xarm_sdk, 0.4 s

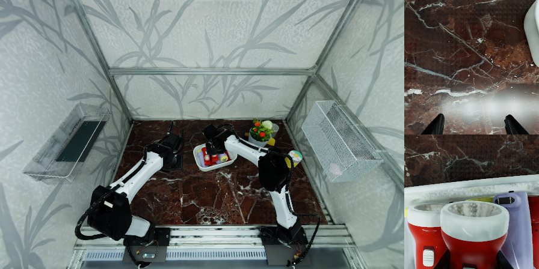R 418 -9 83, 40 7 -91, 19 -98 0, 38. L 295 202 139, 34 0 -94, -1 -100 0, 59. Camera -120 63 882, 64 -1 -77, -1 -100 0
right.set_servo_cartesian([417.5, -9.0, 83.0, 179.7, -23.8, 11.1])
right.set_gripper_position(347)
left.set_servo_cartesian([295.4, 201.9, 139.0, -179.9, -19.6, -0.8])
left.set_gripper_position(537)

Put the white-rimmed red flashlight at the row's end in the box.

right.set_servo_cartesian([413.8, -13.8, 74.4, 178.5, -23.5, 10.3])
right.set_gripper_position(442)
left.set_servo_cartesian([295.4, 201.8, 139.0, -179.8, -19.6, -0.7])
left.set_gripper_position(542)
